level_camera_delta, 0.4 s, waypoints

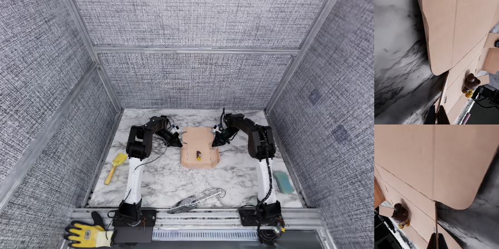R 176 853 530, -62 75 -24, 76 65 4, 2. L -36 859 531, 73 64 -23, 65 -76 -5, 4. Camera 881, 1 77 64, 100 -1 0

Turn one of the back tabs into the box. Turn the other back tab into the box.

R504493504506500496498 L503493500501501500496
